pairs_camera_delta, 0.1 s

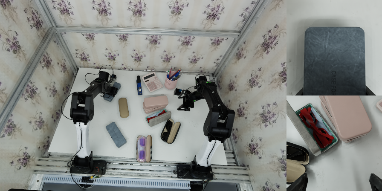R 233 50 1001, -59 36 73, 18 -82 55, 86. L -235 -33 1176, 18 13 97, 91 36 -22, 65. Camera 995, 1 -54 -84

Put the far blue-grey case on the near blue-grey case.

R: position x=+0 y=+0 z=+0 rotation rx=+0.0 ry=+0.0 rz=-0.1 grip=+1 | L: position x=+2 y=-16 z=-37 rotation rx=-0.1 ry=-1.1 rz=-1.4 grip=-19
